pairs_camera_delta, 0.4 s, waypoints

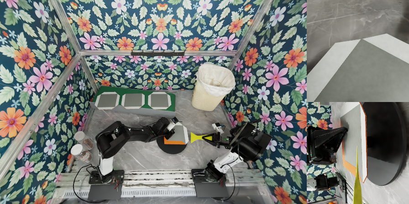R 322 230 811, -88 -1 47, 36 62 69, 7. L 137 191 892, 68 6 73, 52 66 -54, 0. Camera 898, 1 -64 -77

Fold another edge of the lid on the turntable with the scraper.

R: position x=+0 y=-6 z=-1 rotation rx=-0.5 ry=-0.7 rz=+1.4 grip=-7 | L: position x=+1 y=+5 z=+6 rotation rx=-0.4 ry=-1.1 rz=+0.0
